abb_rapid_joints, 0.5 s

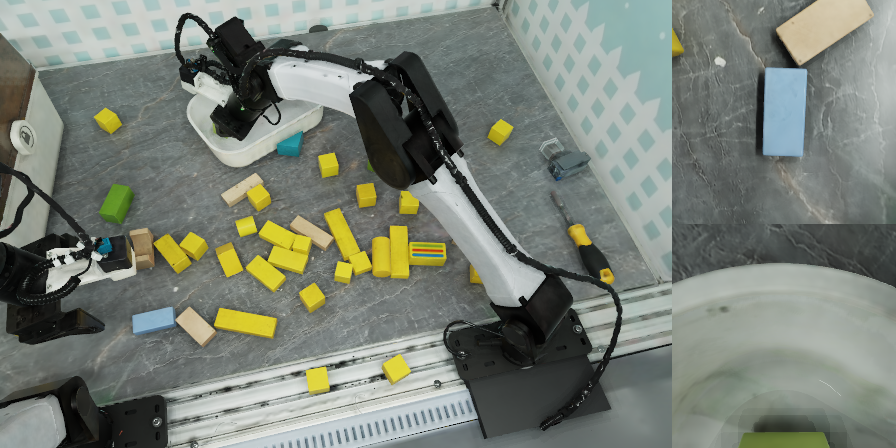R joints 35 148 125 -34 -12 -18, 497 75 24, 33 47 -82, 82 -58 0, 29. L joints 2 59 48 -78 17 89, 145 259 131, 3 -31 -95, -100 -7 -1, 65. Camera -117 -3 701, 47 -10 -88, -21 -98 0
T_ROB_R: MoveAbsJ [34.6,148.5,125.3,-33.6,-12.4,-17.6], vmax, fine, tool0;
T_ROB_R: g_MoveTo 28.9;
T_ROB_L: MoveAbsJ [2.2,59.5,48.4,-77.9,17.3,89.1], vmax, fine, tool0;
T_ROB_L: g_MoveTo 65.1;

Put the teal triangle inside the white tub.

T_ROB_R: MoveAbsJ [34.7,148.6,126.4,-35.4,-12.3,-17.6], vmax, fine, tool0;
T_ROB_R: g_MoveTo 39.7;
T_ROB_L: g_MoveTo 63.9;
